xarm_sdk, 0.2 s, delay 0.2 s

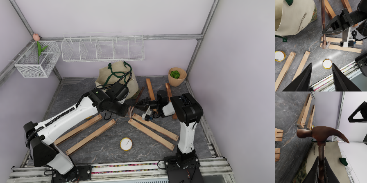R 337 -69 131, 8 99 -8, 6 7 100, 13. L 249 12 230, 33 -28 -90, -51 -86 8, 48. Camera -135 -24 855, 63 -7 -77, -10 -99 2
right.set_servo_cartesian([336.8, -68.9, 131.4, 94.3, -2.8, 174.9])
right.set_gripper_position(116)
left.set_servo_cartesian([248.7, 12.5, 230.2, 174.7, -25.3, -28.4])
left.set_gripper_position(423)

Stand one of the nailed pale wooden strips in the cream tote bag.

right.set_servo_cartesian([338.7, -99.0, 142.3, 94.0, -11.9, 167.0])
right.set_gripper_position(0)
left.set_servo_cartesian([228.1, 45.4, 210.0, 177.0, -19.4, -33.3])
left.set_gripper_position(424)
